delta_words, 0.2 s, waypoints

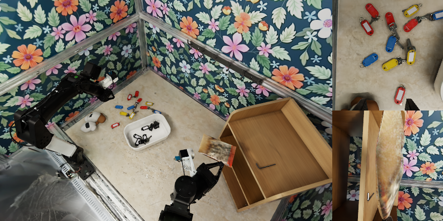R 180 632 205, 79 10 61, 7 -100 7, 0. L -292 797 629, 33 87 37, 74 0 -67, 35. Camera 1010, 0 83 56, 100 0 0

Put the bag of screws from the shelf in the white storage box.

R left 36 down 35 away 33 tipnear 2 ccw 6 tipleft 1 L tipaway 0 close 1
